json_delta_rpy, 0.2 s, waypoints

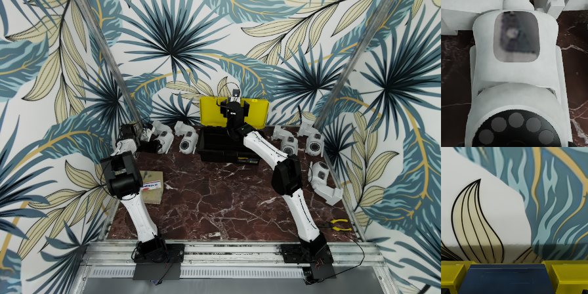R 621 -19 301, 99 -10 -8, -10 -99 0, 87. L 519 421 81, 61 -30 -74, -31 -94 13, 62. Camera -125 58 884, 62 0 -79, 0 -100 0

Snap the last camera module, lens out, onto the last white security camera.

{"right": {"rotation": {"roll": 0.0, "pitch": -0.1, "yaw": -0.2}, "grip": 0.98}, "left": {"position": {"x": 0.7, "y": 0.2, "z": -3.1}, "rotation": {"roll": 0.5, "pitch": 1.2, "yaw": 0.6}, "grip": 0.55}}
